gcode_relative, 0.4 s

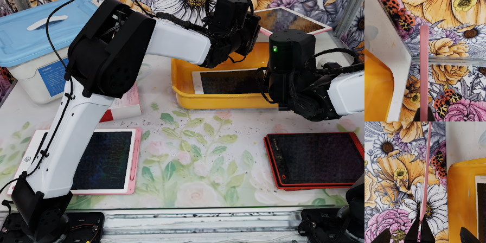R 351 -206 182, 94 -29 -17, -16 6 -99, 73. L 483 -166 174, 77 -61 -20, 12 -17 98, 5. Camera -196 42 547, 67 0 -75, -1 -100 -1

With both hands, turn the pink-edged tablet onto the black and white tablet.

T1 G91 G1 X0.1 Y0.3 Z0.1 A0.1 B0.0 C0.4 S74.3
T2 G91 G1 X0.4 Y0.1 Z0.4 A-0.1 B-0.1 C-0.1 S0.0
